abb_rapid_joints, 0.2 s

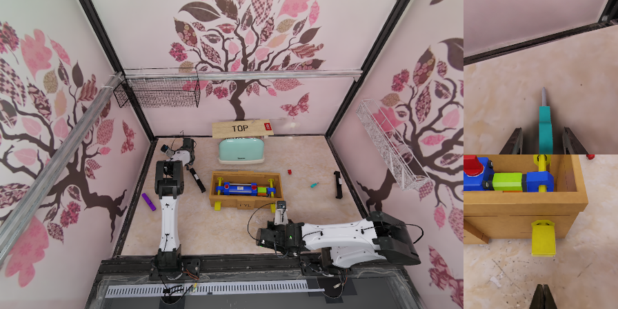R joints 78 76 38 -43 48 78, 165 -120 86, 74 -5 -67, -7 -100 0, 2. L joints 0 144 107 -28 -51 -59, 545 428 17, 28 78 -56, 94 -34 0, 35. Camera -128 71 888, 64 -1 -77, -2 -100 -1
T_ROB_R: MoveAbsJ [78.5,76.2,38.1,-43.0,47.7,78.2], vmax, fine, tool0;
T_ROB_R: g_MoveTo 2.0;
T_ROB_L: MoveAbsJ [-0.4,144.0,107.4,-28.2,-51.4,-58.6], vmax, fine, tool0;
T_ROB_L: g_MoveTo 35.3;

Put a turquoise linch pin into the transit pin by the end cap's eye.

T_ROB_R: g_MoveTo 1.1;
T_ROB_L: MoveAbsJ [-0.4,144.1,107.4,-27.9,-50.8,-58.2], vmax, fine, tool0;
T_ROB_L: g_MoveTo 35.9;
